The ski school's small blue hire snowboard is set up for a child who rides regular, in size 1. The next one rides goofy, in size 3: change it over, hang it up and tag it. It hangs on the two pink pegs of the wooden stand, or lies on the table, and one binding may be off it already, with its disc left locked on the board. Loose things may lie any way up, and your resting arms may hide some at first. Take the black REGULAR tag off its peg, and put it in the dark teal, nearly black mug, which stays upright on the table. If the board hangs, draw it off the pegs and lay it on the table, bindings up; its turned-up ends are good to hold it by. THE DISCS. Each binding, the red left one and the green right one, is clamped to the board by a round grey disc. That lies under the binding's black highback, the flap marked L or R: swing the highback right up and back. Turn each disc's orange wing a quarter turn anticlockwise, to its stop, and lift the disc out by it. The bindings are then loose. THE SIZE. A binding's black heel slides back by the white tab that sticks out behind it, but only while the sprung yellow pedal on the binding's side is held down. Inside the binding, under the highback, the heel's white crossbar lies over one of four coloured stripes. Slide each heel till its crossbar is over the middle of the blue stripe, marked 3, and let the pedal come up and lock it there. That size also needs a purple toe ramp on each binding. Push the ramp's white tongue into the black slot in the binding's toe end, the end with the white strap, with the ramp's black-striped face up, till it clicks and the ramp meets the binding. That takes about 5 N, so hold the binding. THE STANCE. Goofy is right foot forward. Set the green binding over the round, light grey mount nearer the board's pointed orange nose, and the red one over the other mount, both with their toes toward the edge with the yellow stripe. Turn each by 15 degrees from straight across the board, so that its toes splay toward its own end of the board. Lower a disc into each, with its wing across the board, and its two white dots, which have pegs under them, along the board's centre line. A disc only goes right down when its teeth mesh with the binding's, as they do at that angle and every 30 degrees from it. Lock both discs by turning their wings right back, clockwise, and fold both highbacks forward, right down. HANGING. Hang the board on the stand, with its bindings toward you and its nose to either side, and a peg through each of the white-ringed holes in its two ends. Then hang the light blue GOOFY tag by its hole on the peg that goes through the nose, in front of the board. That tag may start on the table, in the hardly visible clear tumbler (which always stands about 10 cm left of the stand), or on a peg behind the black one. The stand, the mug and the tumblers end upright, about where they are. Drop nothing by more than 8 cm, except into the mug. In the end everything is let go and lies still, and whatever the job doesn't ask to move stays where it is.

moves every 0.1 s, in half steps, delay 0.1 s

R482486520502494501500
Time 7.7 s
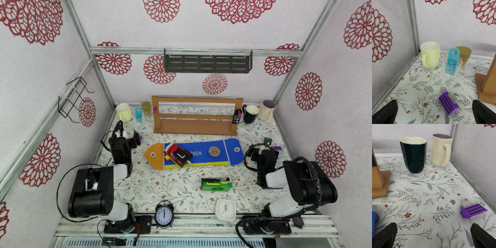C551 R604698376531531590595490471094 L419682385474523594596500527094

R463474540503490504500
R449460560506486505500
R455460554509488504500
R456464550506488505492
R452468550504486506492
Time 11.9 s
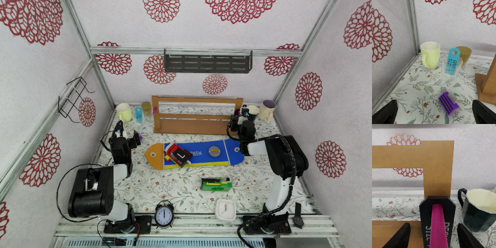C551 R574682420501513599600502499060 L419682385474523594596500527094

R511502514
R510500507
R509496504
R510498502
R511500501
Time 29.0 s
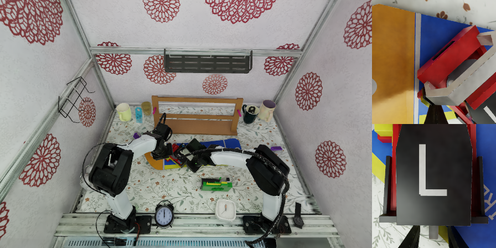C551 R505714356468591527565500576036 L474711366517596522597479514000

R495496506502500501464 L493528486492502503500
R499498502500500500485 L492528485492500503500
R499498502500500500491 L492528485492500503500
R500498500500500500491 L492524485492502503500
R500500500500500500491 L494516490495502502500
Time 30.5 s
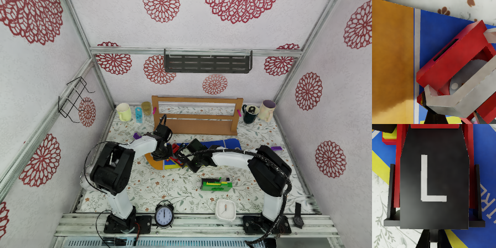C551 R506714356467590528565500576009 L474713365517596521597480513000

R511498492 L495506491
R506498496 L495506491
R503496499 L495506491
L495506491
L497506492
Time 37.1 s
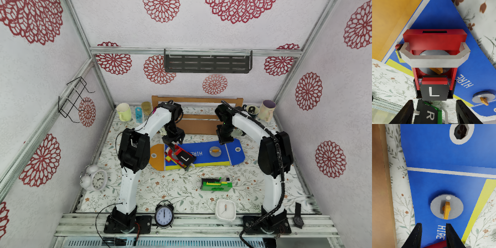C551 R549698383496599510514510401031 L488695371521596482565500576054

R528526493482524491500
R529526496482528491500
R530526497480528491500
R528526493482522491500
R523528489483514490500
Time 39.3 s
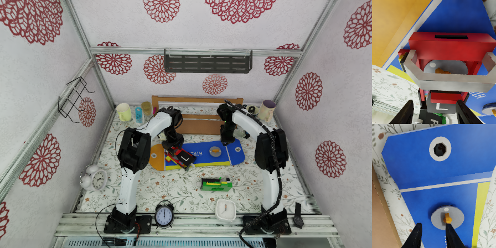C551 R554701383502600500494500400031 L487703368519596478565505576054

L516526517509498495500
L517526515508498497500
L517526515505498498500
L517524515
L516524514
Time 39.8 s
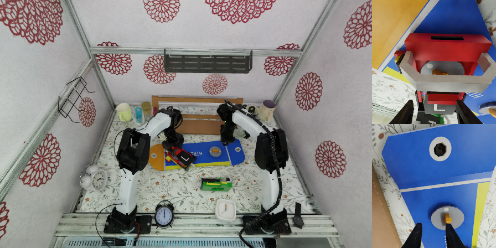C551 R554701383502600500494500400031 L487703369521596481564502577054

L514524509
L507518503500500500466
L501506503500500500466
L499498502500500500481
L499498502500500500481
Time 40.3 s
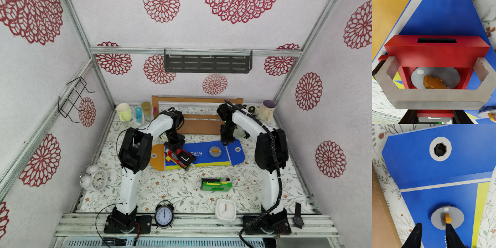C551 R554701383502600500494500400031 L490707370521596482564500577040

L498496504500500500481
L499484502510500511490
L502470501520500523490
L504460497528500533490
L504452497537500539490
L504450495538498542490
L503450493538498542490
L503452493538496542490
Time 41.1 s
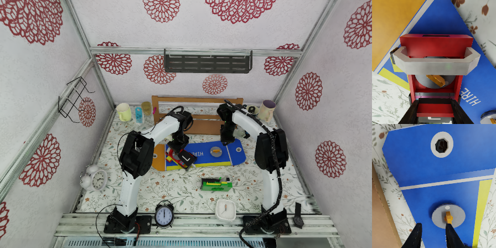C551 R554701383502600500494500400031 L492702369502600497565501576040

L504452491538496542490
L505454489538496542490
L506456487536498541490
L502468492527498528490
L497478496516498517490
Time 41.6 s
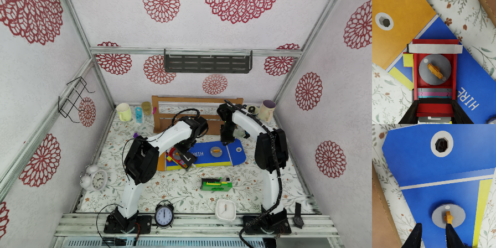C551 R554701383502600500494500400031 L494695366477595519565500576040

L494486499507496508490
L493488501505498504490
L493488501505498504490
L495488502505500504490
L495488502505500504514
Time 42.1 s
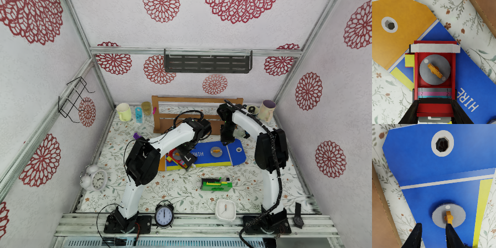C551 R554701383502600500494500400031 L495694366474594522564500577040

L495490502503500504513
L495490502501500503511
L496492500
L497496501
L496500498
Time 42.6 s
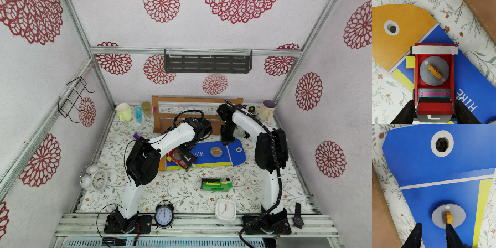C551 R554701383502600500494500400031 L494693366472593524564500577052

L494500504490500489500
L487502509482500478500
L485502513473502467500
L484500515470502461500
L494496513470504457500
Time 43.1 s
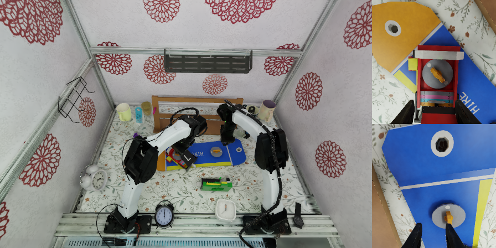C551 R554701383502600500494500400031 L491694368477596515562502578052

L502492510471508453500
L506492507469508452500
L502496505467508453500
L507498499475554464500
L512506493485598475500
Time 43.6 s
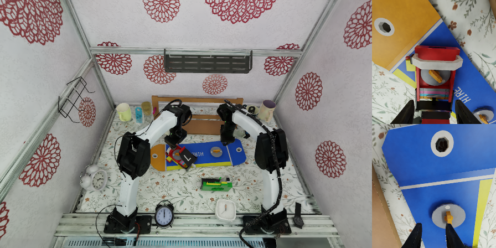C551 R554701383502600500494500400031 L487692372500600500562499578052

L518512486495636482500
L519510489501652485500
L517508492505660485500
L513508495507664486500
L514508498508666484500
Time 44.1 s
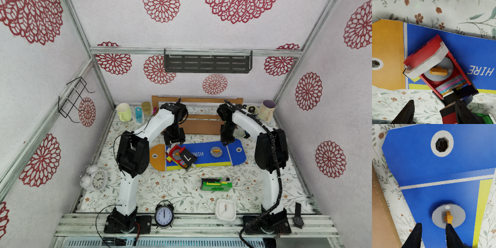C551 R554701383502600500494500400031 L486692371505600495599496514052

L514508498508666484500
L516522499510622485460
L516532499510578485460
L517540501510542485475
L519522507510522483495
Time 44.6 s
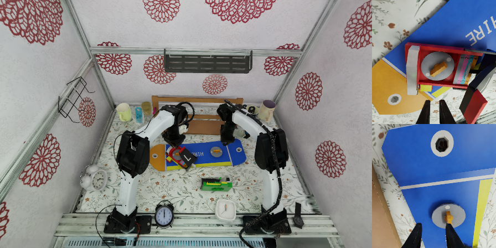C551 R554701383502600500494500400031 L485697370504600493582493443011

L526504515516512481500
L525496516517508479500
L525498512517506479500
L523498511515506478500
L525500512515504478500
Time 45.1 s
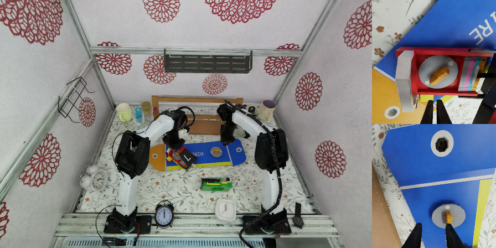C551 R554701383502600500494500400031 L485702369505600495578493438006

L524498514514504480500
L525492512513504482500
L523486513510504483500
L522482510510504483500
L521480508508504484500
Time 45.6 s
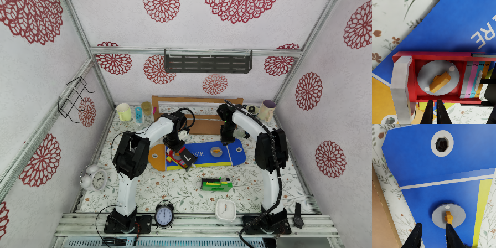C551 R554701383502600500494500400031 L486705370508600498578493437006

L522482506508504484500
L520482505507504486500
L517484506506502487500
L511490505504502491500
L505498503
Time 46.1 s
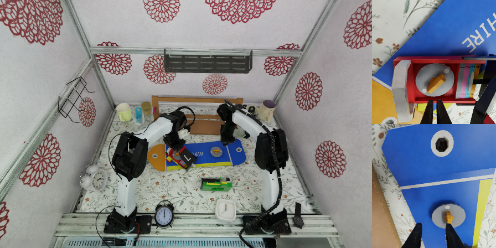C551 R554701383502600500494500400031 L488702371513599501576491436006

hold
hold
hold
hold
R480502486499492502500 L512500488
R460504472499482502500 L527498475502502501500
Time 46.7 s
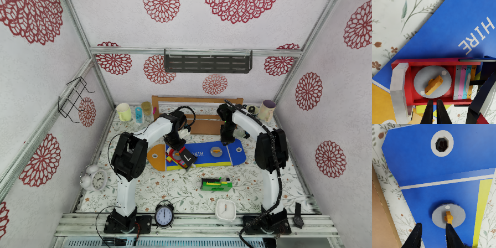C551 R554701383502600500494500400031 L489702371515599502576489435006

R445504463501476503500 L537474469505500498500
R429496458502470505500 L543450465509500495500
R447484477506478505500 L547436467513496491500
R471474495508486506500 L550438460512494488500
R488472506509494504500 L557454450511494490500
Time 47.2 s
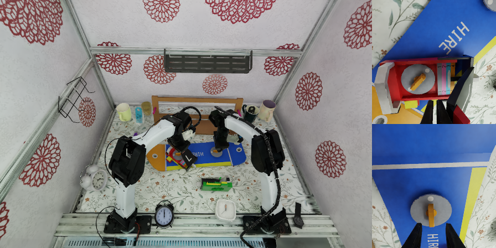C551 R545705375503600496508495400031 L496695365518598507573491433006

R495472506509496504500 L562468448510494489500
R495472506509498504500 L564486449506494492500
R497474507509498504500 L564496453504492495500
R497478505507498503500 L560508458503490499500
R499488502 L554514461502490501500
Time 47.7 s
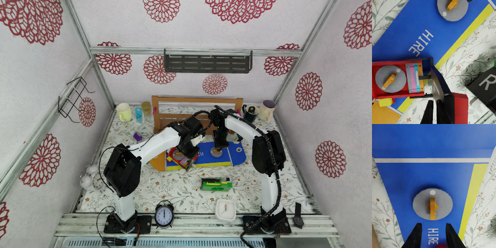C551 R544703376501600499509499400031 L508690354524596511572490431006

L534512479500490500500
L516510494500490500500
L507510503500492500500
L505508504500494500500
L487516518498510508506
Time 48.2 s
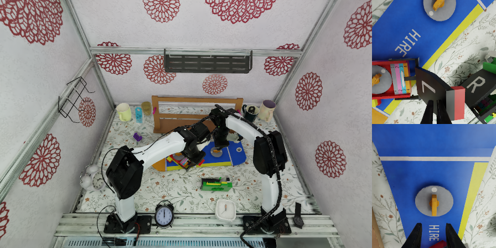C551 R544702376500600500510500401031 L513690349524596512573490432006

L470522530497524516506
L458528542495538524510
L447534546493546528506
L440534542492550531509
L435534538491554533506
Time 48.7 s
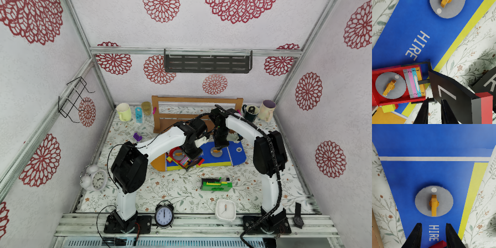C551 R544702376500600500510500401031 L508693356518598508563495422018

L435532538493556534509
L433532539492556536506
L447526523493542528500
L449524523492538527500
L451522519492536525500
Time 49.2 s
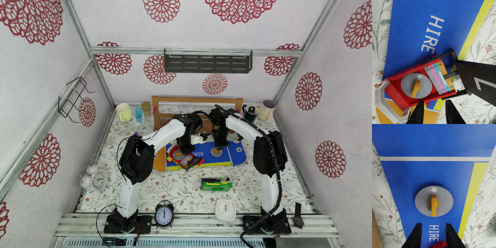C551 R544702376500600500510500401031 L499697364505600503539501408028

L453522524491534524500
L459522516492524521500
L463520513491522520500
L466518511491520518500
L468518511491518518500
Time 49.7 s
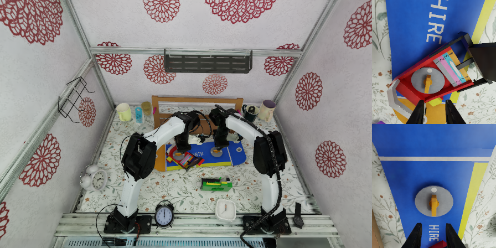C551 R544702376500600500510500401031 L495698367497600502523502403028

L466520511491516518500
L466520511492514516500
L468518511492514516500
L469518510492514516500
L475516506493510514500
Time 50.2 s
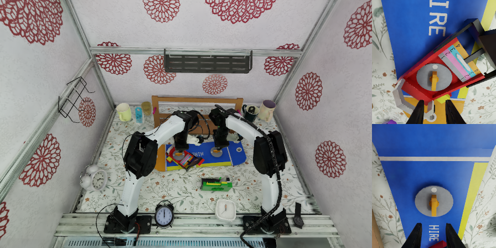C551 R544702376500600500510500401031 L491700370492600501514503401028

L479516501492506512500
L482514500493504510500
L483514499493502510500
L485514499493502510500
L485514499491500509500
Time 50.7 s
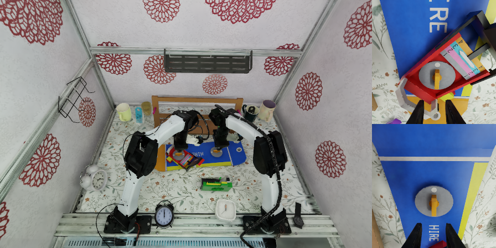C551 R544702376500600500510500401031 L490700371490599502510503401028

L486512498492500507500
L488508497496500505500
L493500497
hold
hold
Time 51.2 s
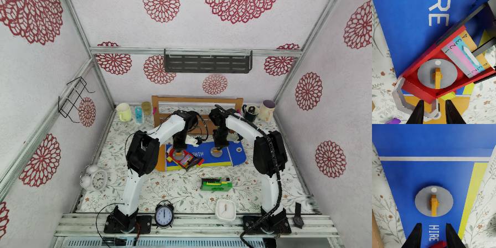C551 R544702376500600500510500401031 L489702371486599499510500401028

hold
hold
R500518500 L506518496499502502500
R500534500 L510536494498504504500
R499542502 L510546494
R497542507 L507552499
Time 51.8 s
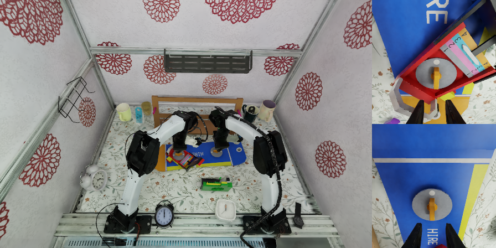C551 R545705375501600499510499401031 L488703370485599498510499401028

R496540509 L508552502
R497544507 L509548504
R497540505 L508538506
R497534505 L510530507
R499526506 L510522507
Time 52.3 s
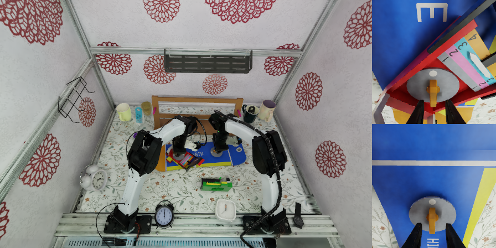C551 R545710375500600501510501401031 L487710369484599497510498400028

R500520504 L511516505
R499518502 L507516503
R500518500 L508516502
R501518498 L506514501
R502516501 L504508500
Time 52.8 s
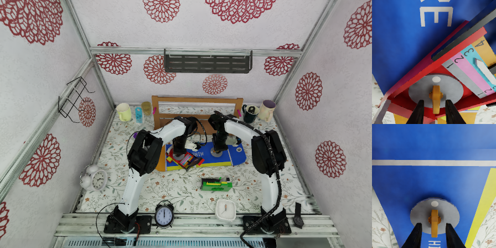C551 R544711376500600501510501401031 L488712370485599498509499400028

R500508500 L504502500
hold
R500500500500500500468 L503498499500500500472
R500498500500500500468 L501498498500500500472
R500500500500500500487 L500498500500498500490
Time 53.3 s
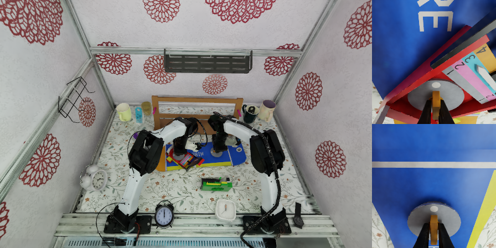C551 R545713376500600500510500401010 L488713370485599498509499400009

R500498500500500500493 L500498500500498500493
R500500500500500500493 L500498500500498500493
R500500500500500500493 L500498500500498500493
R495498491498498499493 L495496487
R492496480500496500493 L493494472500496500493
R487496467500492500493 L487496452500492500493
R482496454498490499493 L481496433497490501493
R484496455498490499493 L482496436493490501493
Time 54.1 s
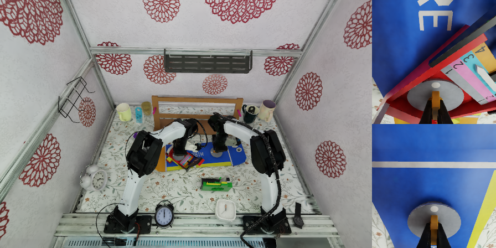C551 R544713375500600501511501401008 L488713368485599501510503401008

R485496457496492498493 L484498439493490501493
R488496461497492501493 L487496447494490499493
R487496458496492500493 L486496445494492499493
R487496458496492500493 L488496446491492500493
R491496467496496500493 L491496458491494500493
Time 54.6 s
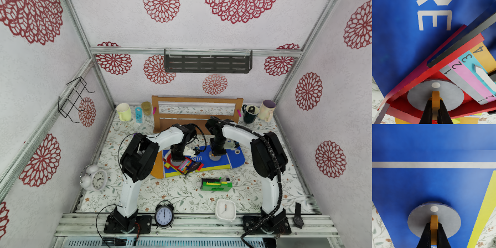C551 R541712370501600501516501401008 L486713360484599501514503401008

R492498470 L492498461491494500493
R492498470496496500493 L492498461492494498493
R492500465496496500493 L490498455491494500493
R491500463496496500493 L491500454491494500493
R490500464496496500493 L493500455491494500493
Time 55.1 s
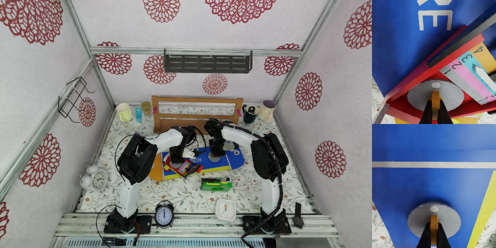C551 R540712368501600502518502402008 L485713357484599501517504401008

R493500468493496501493 L493500459491496500493
R494500471493498501493 L494500466491496500493
R497502474493498501493 L494500471491498500493
R497500474493498501493 L494500471491498500493
R497500474493498501493 L494500471491498500493
R497500474494498499493 L496500471491498500493
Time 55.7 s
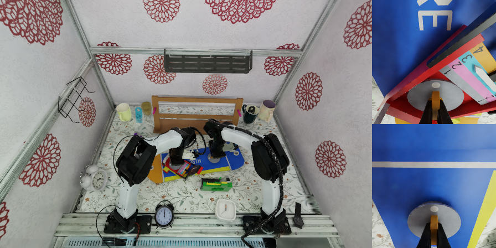C551 R540712367501600503519502402008 L484713355484599501518504402008

R498500477494498499493 L497500474491498500493
R500500482 L496500480494498499493
R501500485 L497500483494500499493
R502500487 L498500486494500499493
R502500492 L500500491
